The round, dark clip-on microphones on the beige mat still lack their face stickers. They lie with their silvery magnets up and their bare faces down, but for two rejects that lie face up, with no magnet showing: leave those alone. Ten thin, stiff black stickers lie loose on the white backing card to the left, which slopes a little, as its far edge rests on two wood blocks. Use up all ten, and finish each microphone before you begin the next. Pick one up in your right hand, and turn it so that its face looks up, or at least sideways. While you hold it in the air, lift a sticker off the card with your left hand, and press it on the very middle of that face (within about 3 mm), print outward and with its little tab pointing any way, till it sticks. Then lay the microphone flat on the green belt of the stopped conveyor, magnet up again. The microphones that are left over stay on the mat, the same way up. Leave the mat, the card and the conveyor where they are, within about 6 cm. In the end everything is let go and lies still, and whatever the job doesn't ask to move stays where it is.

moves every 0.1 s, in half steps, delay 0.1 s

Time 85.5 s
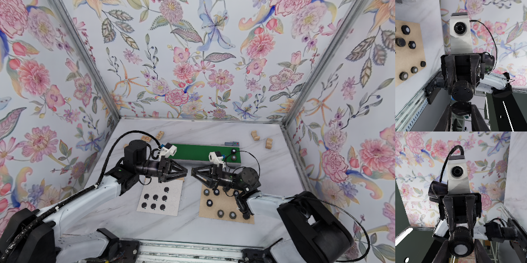C549 R494645326403485517485599496028 L487643324599516493516401502023

L505500512502494500500
L505504510
L505504510
L504504508
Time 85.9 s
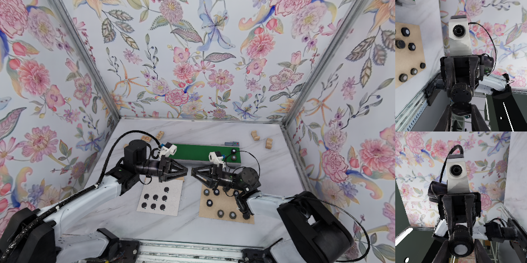C549 R494645326403485517485599496028 L488643325599516495516401501023

L502502506
hold
hold
hold
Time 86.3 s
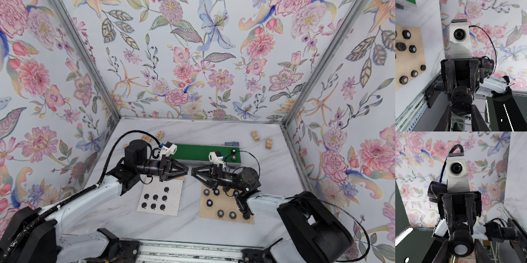C549 R494645326403485517485599496028 L488643326599516496516401501023

L502502498
L504502498
L506502500
L506504500
L508504502
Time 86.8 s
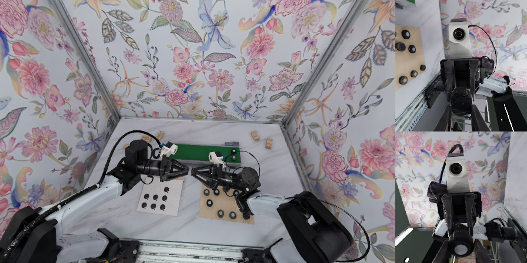C549 R494645326403485517485599496028 L489643326599516496516401501023

L510502499
L512502499
L514502501
L516504503
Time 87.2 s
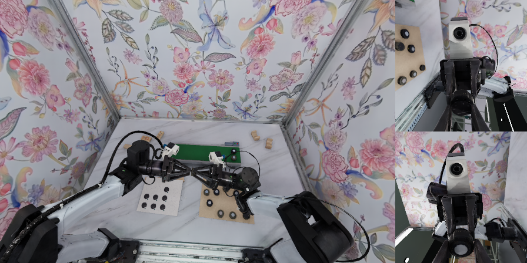C549 R494645327403485517485599496028 L490643325599516496516401501023

L520504503
L516502501
R498498496 L512502499
R496498494 L504500496
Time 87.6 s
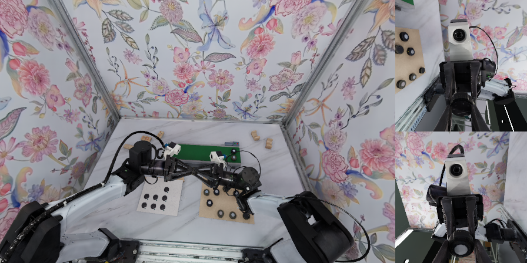C549 R495645328403486518485599496028 L492644326599516497516401501023

R496498494 L498500494
R496498494 L496500494
R496498494 L494500494
R496498494 L494500494
R498498494 L494500494
R498498494 L496500494498502500520
R498498494 L496500494498502500520
